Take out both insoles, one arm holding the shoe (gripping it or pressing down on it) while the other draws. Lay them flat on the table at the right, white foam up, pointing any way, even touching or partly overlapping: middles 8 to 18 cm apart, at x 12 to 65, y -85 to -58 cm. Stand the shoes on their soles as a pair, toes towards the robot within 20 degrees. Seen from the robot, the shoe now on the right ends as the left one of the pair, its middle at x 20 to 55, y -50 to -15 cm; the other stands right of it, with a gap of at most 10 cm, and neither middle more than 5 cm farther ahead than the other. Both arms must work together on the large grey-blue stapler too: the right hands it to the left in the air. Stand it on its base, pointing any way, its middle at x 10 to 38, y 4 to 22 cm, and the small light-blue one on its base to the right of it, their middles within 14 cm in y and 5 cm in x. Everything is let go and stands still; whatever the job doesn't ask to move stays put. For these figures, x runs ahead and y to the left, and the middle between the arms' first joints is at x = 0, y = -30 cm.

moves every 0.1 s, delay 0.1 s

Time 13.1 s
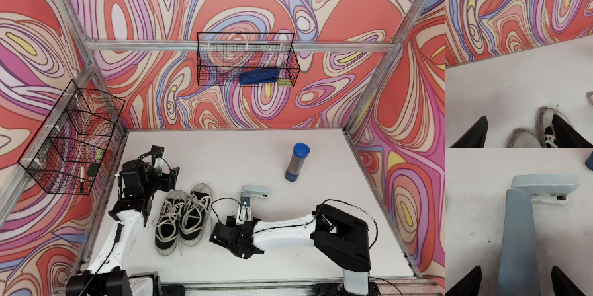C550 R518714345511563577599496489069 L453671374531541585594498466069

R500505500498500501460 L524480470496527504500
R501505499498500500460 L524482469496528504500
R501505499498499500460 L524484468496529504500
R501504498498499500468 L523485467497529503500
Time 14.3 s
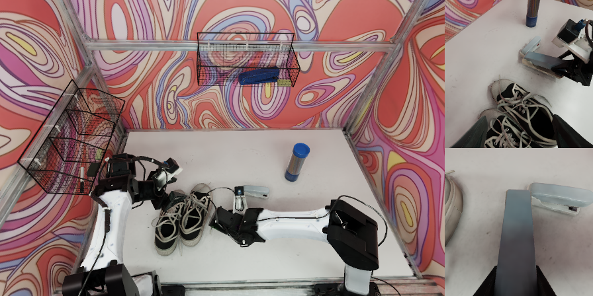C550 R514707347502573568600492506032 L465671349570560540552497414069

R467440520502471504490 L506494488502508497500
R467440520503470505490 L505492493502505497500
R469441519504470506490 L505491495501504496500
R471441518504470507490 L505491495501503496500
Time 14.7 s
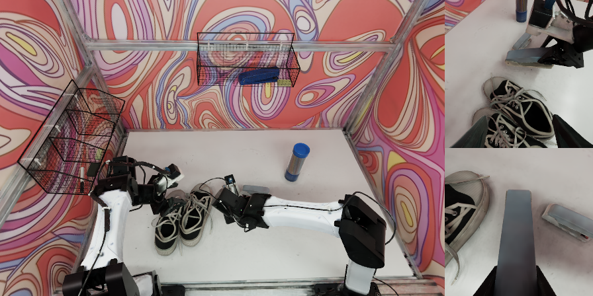C550 R509700352488579560594490532032 L466672346571561535546498411069

R472442516505470507490 L504492497501502496500
R473443514505470508490 L503493499
R476445512505470508490 L501495500
R478447510504470508490 L500497500
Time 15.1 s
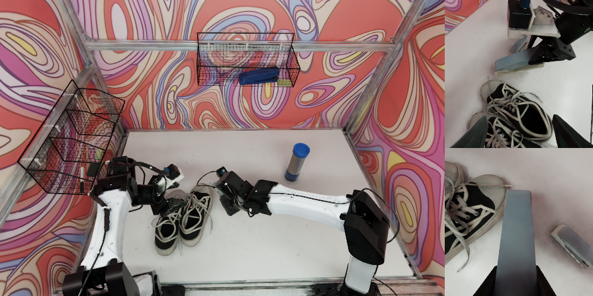C550 R505695356473583549580491560032 L467671345574558534544496410069

R480450508504470508490
R480452507503469508490
R481456505503469508490
R482461503502469508490
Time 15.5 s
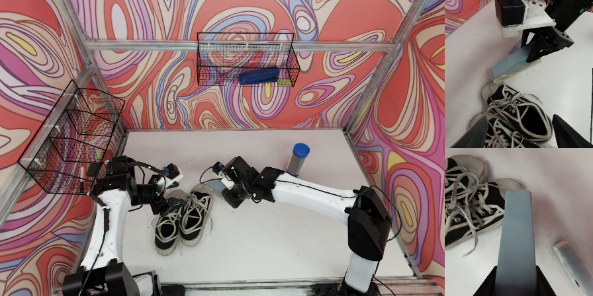C550 R504691358462585538564494577032 L467670345574558534544497410069

R482468502502469508490
R483474499500468508490
R483476498500468509490
R483475497500468510490
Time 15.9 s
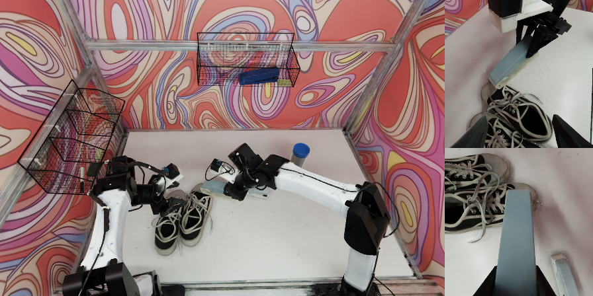C550 R503688360453586522541499591032 L467670345574558534544497410069

R483472496500468512490
R482471495500467513490
R482471494500467514490
R483472492500468515490
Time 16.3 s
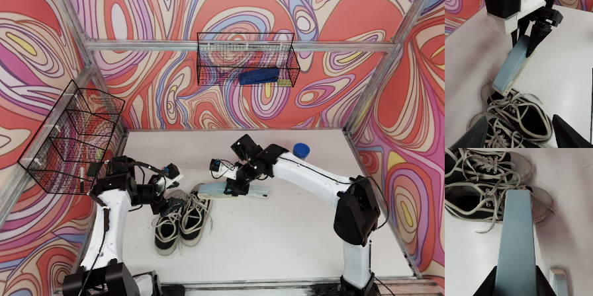C550 R501688361446584502512505599032 L467670345574558534544497410069

R484473490500468517490
R485472489499468518490
R484471489499469519490
R484470489500469521490
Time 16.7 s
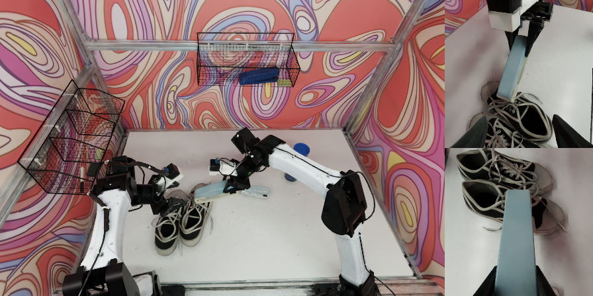C550 R499687362441579485485507599032 L467670345574558534544497410069

R486471487500471521490
R488471486499473521490
R490472486498481518490
R492473486498488515490
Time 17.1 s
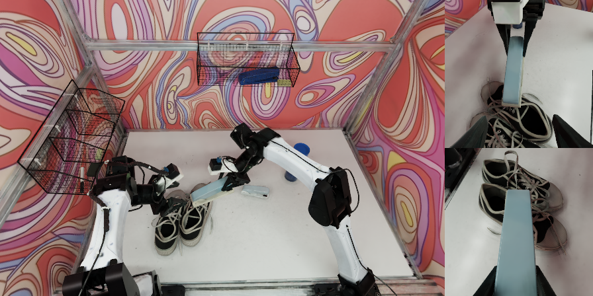C550 R497686362437573473464504593032 L467670345574558534544497410069

R493474486497493512490
R492474488498495511490
R493475490497496510490
R493475490497497509490
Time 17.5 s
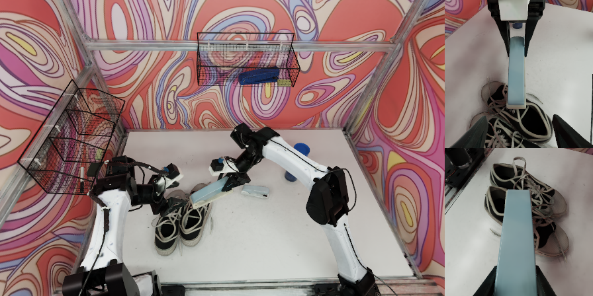C550 R497685361436571469458502591032 L467670345574558534544497410069

R494476491498497508490
R494479494499498507490
R496482496500499506490
R497487498500500504490
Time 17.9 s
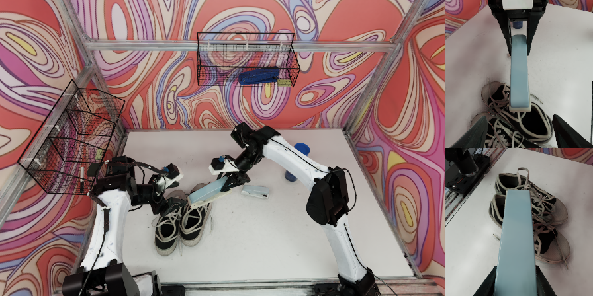C550 R496683360434567466456503590032 L467670345574558534544497410069

R499490499
R500491500
R500493501
R500494501
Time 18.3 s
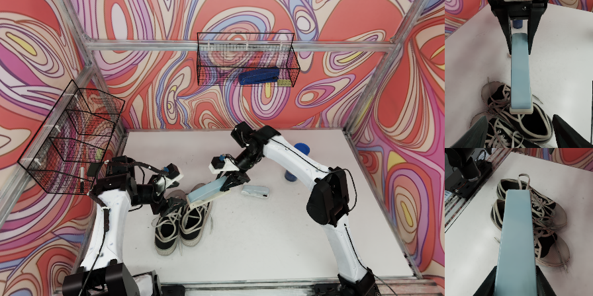C550 R496681359432565465456503590032 L467670345574558534544497410069

R500497501
hold
R500502501
R500502501
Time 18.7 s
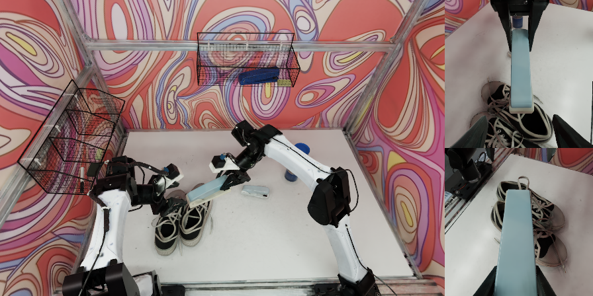C550 R496679359432564466456502590032 L467670345574558534544497410069

R500502501
R500502501
hold
R500502500
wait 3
R501502500 L505504503
R501502500 L510508505
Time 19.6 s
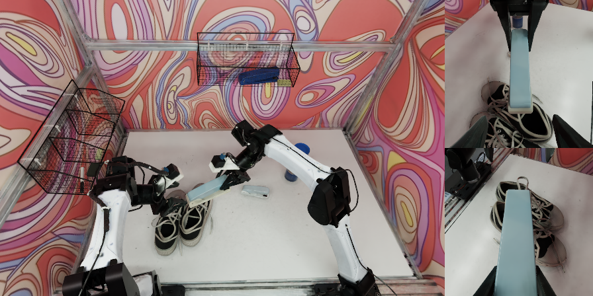C550 R495679359431564466456501590032 L467671345574558534544497410069

L516513508
R501502500 L519514510
L513509510
L511506512
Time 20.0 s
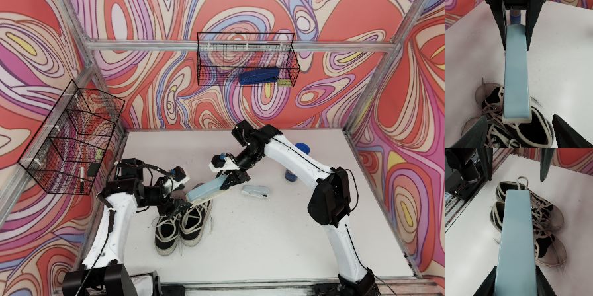C550 R495679359431564466456501590032 L472676346574559532543495410069

L511505512
L513506511
L510505510
L508503510
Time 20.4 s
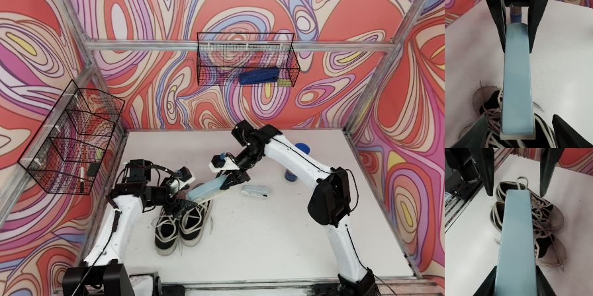C550 R495679359431564466456501590032 L475678348574558533543496410069

L507504509
L508505507
L508506507
L509506507
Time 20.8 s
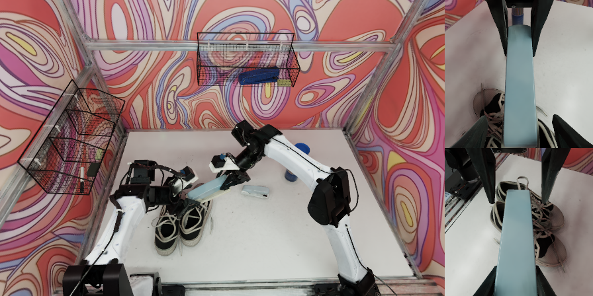C550 R495679359432564466456501590032 L477679349574558534544497410069

L507504507
L504503506
L502502505500500500460
L502502504500500501460
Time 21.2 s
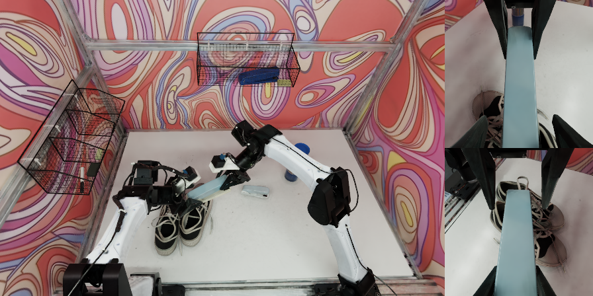C550 R495679359432564466456501590032 L478680350574558535544497410060

L502502504499500501460
L502502504499500501463
L501502504500500501463
L500501502500500501463
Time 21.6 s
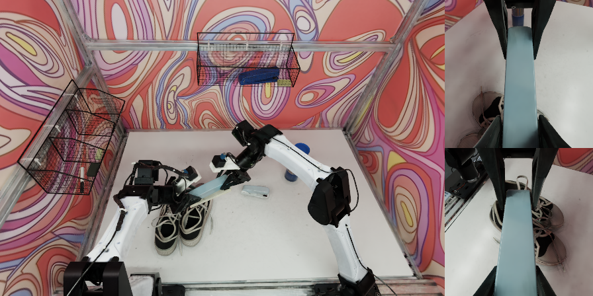C550 R496680360432565466457501590032 L479680351574558534544497410039

R498499499
R498499499
R498499499
R498499499
R498499499
R498499499
R498499499
R498499499
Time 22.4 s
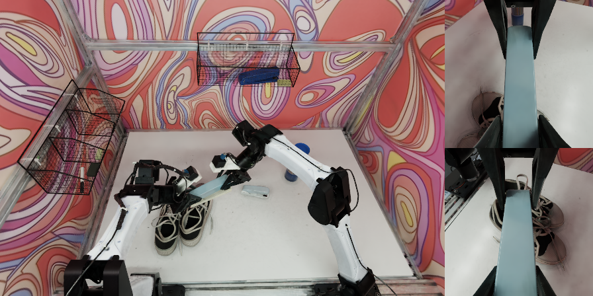C550 R496680360432565466457501590032 L479680351574558534544497410039

R498499499
R499499499
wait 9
R499499499500499500537
R499500499500499500537
R499500500500499500531
R505510503499501497500 L505495498501502496490
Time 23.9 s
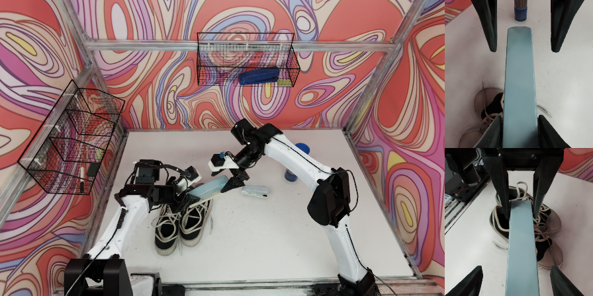C550 R493676358430562465455499589067 L477682351570562535546498411038

R508513506500502496500 L506492498501503495490
R507512506500502496500 L506492498501503495490
R506512505500502496500 L506493498501503495490
R516499511502502498500 L498492494501503496490
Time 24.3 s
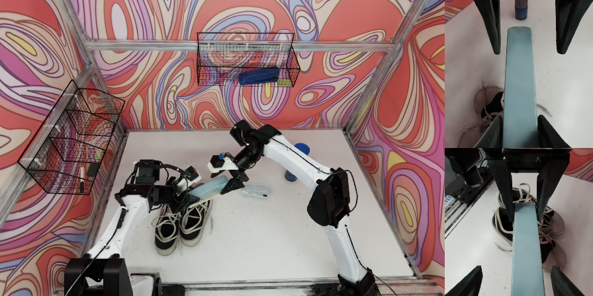C550 R494677358430562465455500589067 L477682351571562535546497411038

R525489515503502500500 L488491492501502497490
R525484514503501500500 L485492491
R529479512503504499500 L481491491502499500490
R531477508502507497500 L480490491504498501490
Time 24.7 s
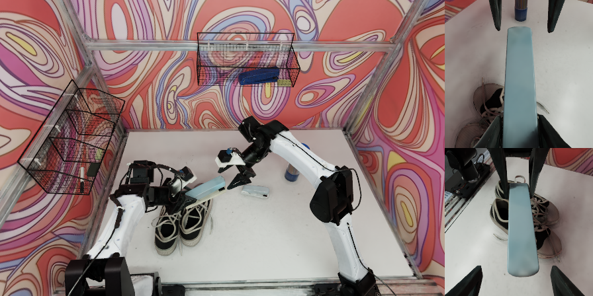C550 R502675364429563469460500592067 L473682350572560534547494412038

R534486503498512492500 L478492498505492503490
R536489500496517488500 L479496506505486505490
R537493500494520486460 L480501512505481505490
R537497501494523485460 L475508517504475505490
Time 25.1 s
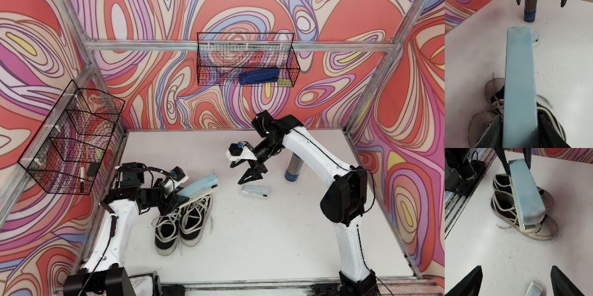C550 R511673365431568474470506595058 L468679350568559543554499416038

R537500501494524486460 L468511521505471504490
R539502501494525485472 L463510525507469504490
R539501501495525486482 L457509525509468503490
R540501502496525486500 L454508525511467503490
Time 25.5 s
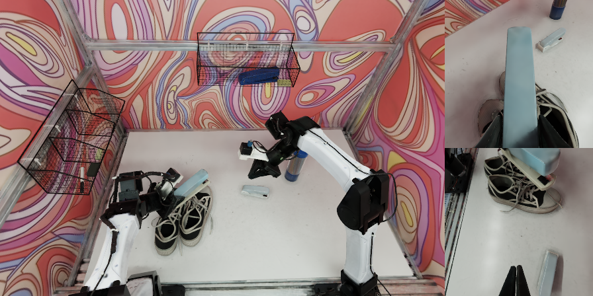C550 R524673363437576482494518598000 L462683352556559558572501430039

R542504499496525486500 L449508522512467503490
R543505499496525486500 L446508519513467503490
R530503500498518490500 L457501517512475503490
R527503501499517490500 L456501513512477504490
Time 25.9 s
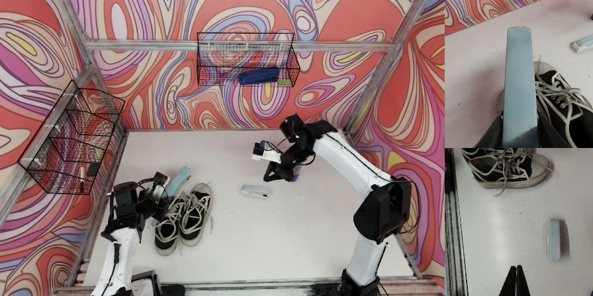C550 R537675361445583491520524595000 L451690355538556574588502453039

R528505500499517490500 L454500511512477505490
R528506498498516490500 L454502508511477505490
R530504499499516491500 L452505504509477505490
R530503500499516491500 L451505502508478506490
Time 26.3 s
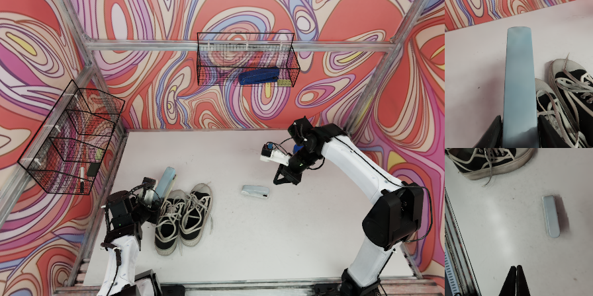C550 R545677360452588495537525589000 L441695355524553581596503470039

R531505498499516490500 L447506500507477506490
R531506498499517490500 L446509497505478505490
R532506497498517490500 L447511495502479504490
R533507497498517490500 L447511493501480504490
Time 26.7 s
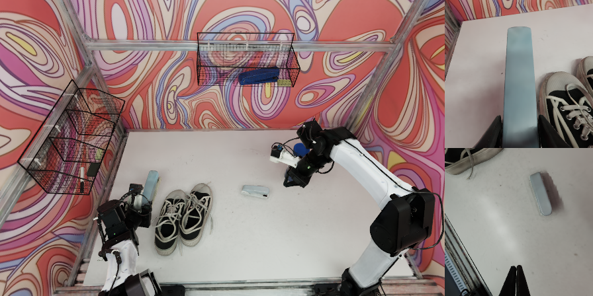C550 R554679359460592499553524581000 L428700353508552585599502490039

R524504499500512492500 L462504496502486505490
R527506497499514491500 L463505494501487504490
R533507496498517490500 L461507492499487503490
R530506496499515491500 L465507493499489503490
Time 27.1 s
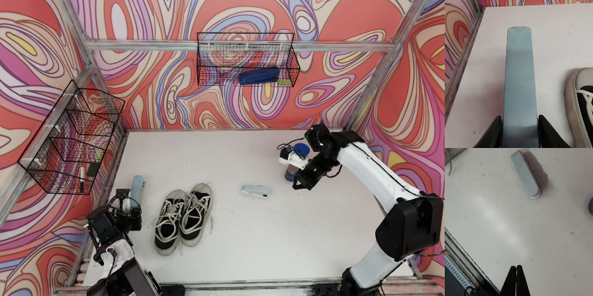C550 R563682357468595501567522570000 L416704350496555583600499506039

R535506496499517489500 L465506493498490502490
R538508494498519488500 L466502495499492503490
R530506495499515490500 L472497499501495505490
R534507494498517489500 L473499499501495505490
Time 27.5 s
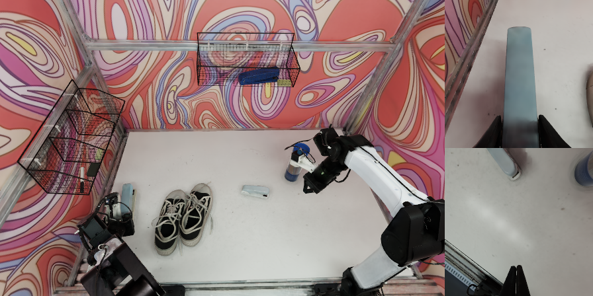C550 R572684355476597502579518559000 L409709346491560580599493516039

R537508493497518488500 L478502500501497505490
R530506493498515490500 L480500502502498506490
R534507491497517489500 L482503503502498507490
R538507488497518487500 L485506505503499509490
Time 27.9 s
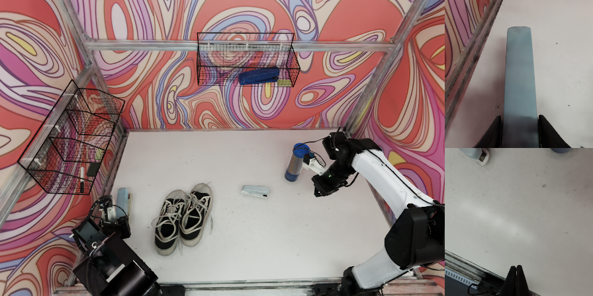C550 R581687353485599502589513544000 L406713344491562578598491519038

R531505490498515489500 L487506504502499508490
R532505489498515489500 L489509501501499507490
R532505488497516489500 L492513498500498506490
R525504490498512491500 L494512497500498506490
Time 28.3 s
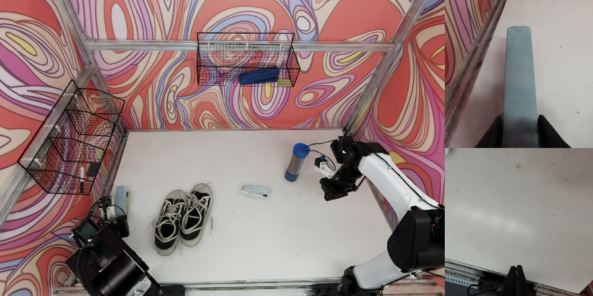C550 R590689350494600500596506527000 L403714347490558581598493517038

R517501494499508493500 L496512494498498504490
R508498497500503495500 L497512492496497503490
R504498498500501496500 L498513491495497502490
R504498498500500497500 L498513491495497502525
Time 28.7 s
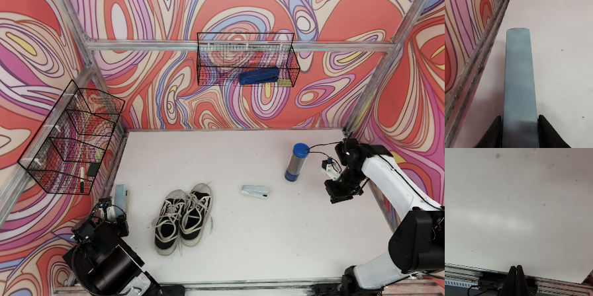C550 R594690349497600499598503520000 L403714348489556582598495517038

R503498498501500497500 L498513491495497502525
R502498498 L497512491495497501522
R501499498 L496509493496497501500
R500500499 L496504496498497501500
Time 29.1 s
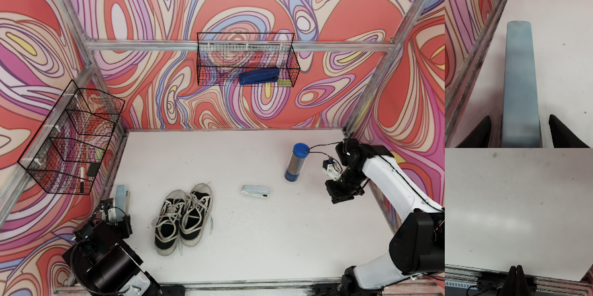C550 R595689348499600500598501519000 L403716346487558581598496518062

L499503498
L501497493
L502491487
L504485481
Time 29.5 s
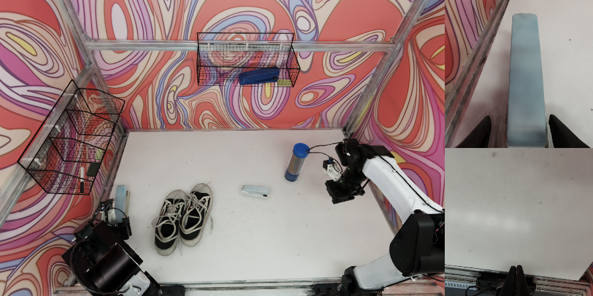C550 R595689348500600500598500520000 L402717344485559579598498520062

L508482479
L514485479500504497500
L517489479499505495500
L524489490500509496500
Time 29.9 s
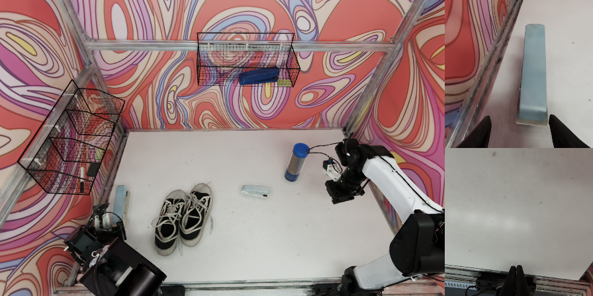C550 R595689348500600500598500520000 L400710338479557579597503524062

L529486501502513498500
L534481516505517501500
L537477526507520504500
L534478526507518504500
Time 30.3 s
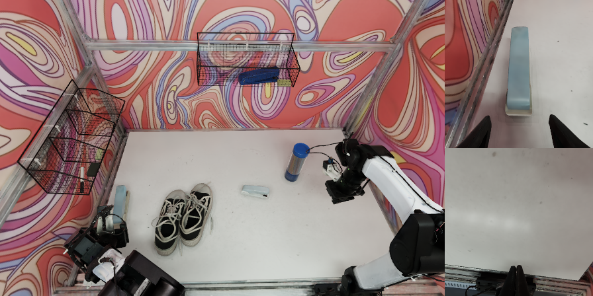C550 R595689348500600500598500520000 L406707338485556581599505515062

L532476526508517504500
L531473526510517505500
L531472526510516505500
L532469525511516505500
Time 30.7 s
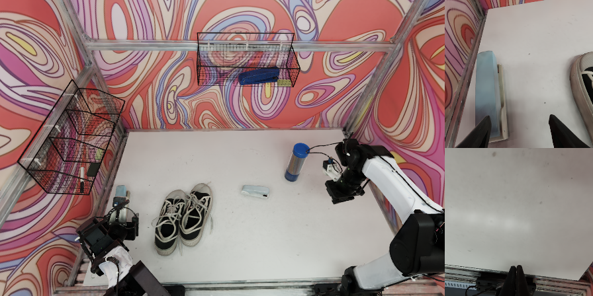C550 R595689348500600500598500520000 L417703345498552585599510496062

L533466525511516504500
L533465524511515504500
L534464523511515504500
L534463523511515504500
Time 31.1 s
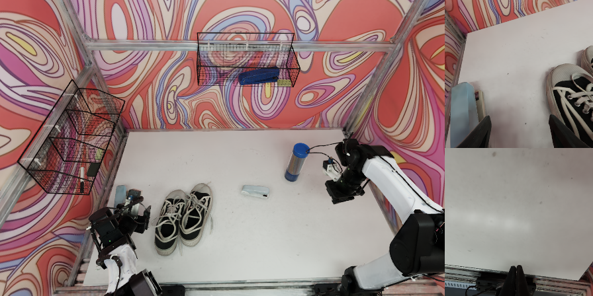C550 R595689348500600500598500520000 L428698351512547588596515479062

L534462522511514504500
L522468517509509502500
L523470516507509502500
L528470516506510502500
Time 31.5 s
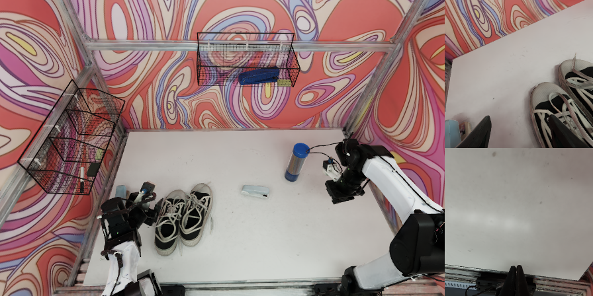C550 R595689348500600500598500520000 L439691356524541588591522465062

L536467518506514502500
L528474514504510501500
L526478513502509502500
L531480514500511503500
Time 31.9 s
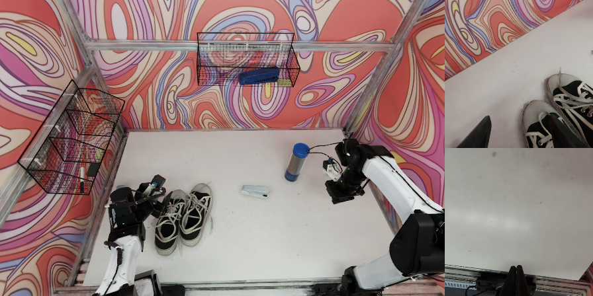C550 R595689348500600500598500520000 L449685361534539586585526454062

L539478516499514504500
L527482512499510503500
L527487511497510505500
L531491512494511506500
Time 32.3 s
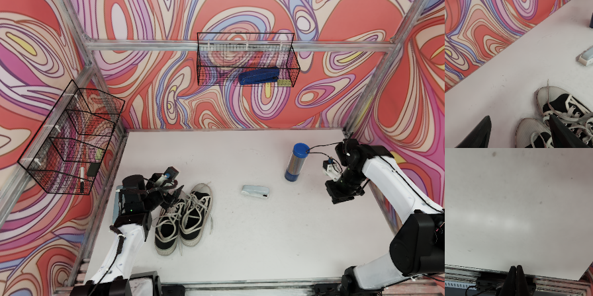C550 R595689348500600500598500520000 L458681365544541580577529444062

L535491514494512507500
L538493514492513509500
L537498514490513511500
L528500510491510510500
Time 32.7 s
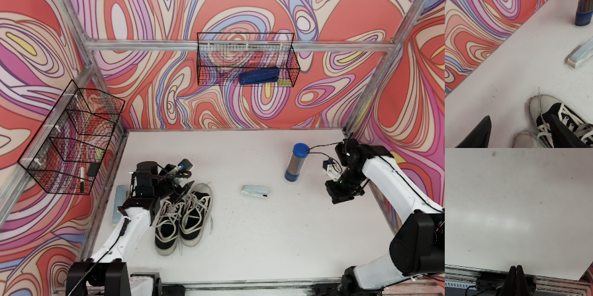C550 R595689348500600500598500520000 L471680371551551569565530430062

L527505509490511511500
L528510507488512513500
L533513510486514516500
L536516508485516517500
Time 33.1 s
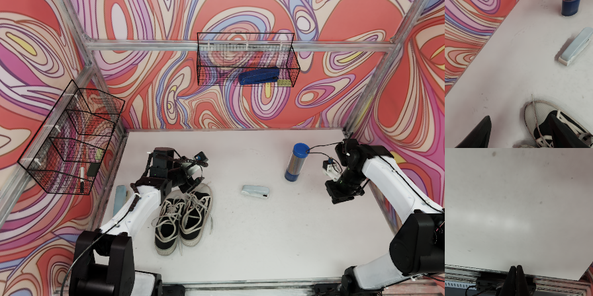C550 R595689348500600500598500520000 L481682377552564557551530420062

L531521503484515518500
L528524500484515519500
L526526496483516519500
L526527493483516520500
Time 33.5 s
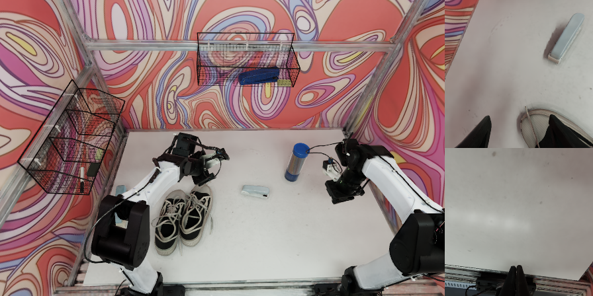C550 R595689348500600500598500520000 L491688381548577541535526410062

L525527490484516520500
L525527487484517519500
L526526484485517519500
L527524483486517519500
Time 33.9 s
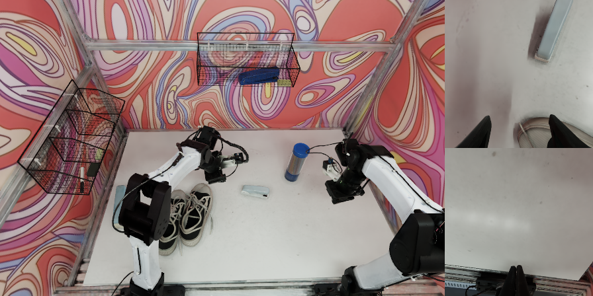C550 R595689348500600500598500520000 L501696382539589523515519403062

L529520480489516517500
L527516479491514515500
L522512480492511513500
L512506484493507510500
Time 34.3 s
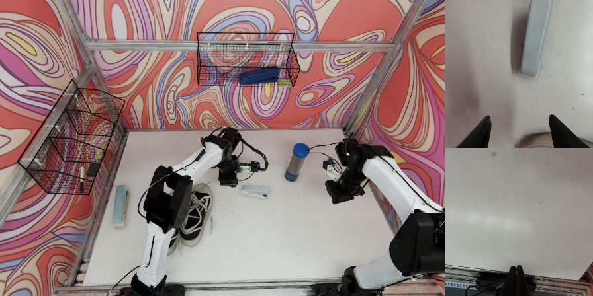C550 R595689348500600500598500520000 L512703380528595511495513401062

L509504486495505508500
L507503486495504506500
L509503487496504505500
L511503488496504505500
